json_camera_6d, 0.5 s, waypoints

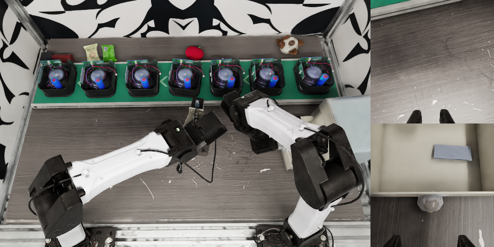R 267 51 858, 60 29 75, 8 90 -42, 50. L 23 42 806, 10 -6 99, 98 18 -9, 17. Camera 881, -2 -41 -91
{"right": {"position": [0.267, 0.051, 0.858], "rotation": [0.798, -0.315, -0.514, 0.084, 0.902, -0.424], "gripper": 0.050}, "left": {"position": [0.023, 0.042, 0.806], "rotation": [0.178, -0.981, -0.074, 0.979, 0.184, -0.091], "gripper": 0.017}}

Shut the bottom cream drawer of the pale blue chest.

{"right": {"position": [0.291, 0.062, 0.888], "rotation": [0.798, -0.325, -0.507, 0.096, 0.900, -0.424], "gripper": 0.051}, "left": {"position": [0.023, 0.042, 0.806], "rotation": [0.176, -0.982, -0.074, 0.979, 0.183, -0.089], "gripper": 0.017}}
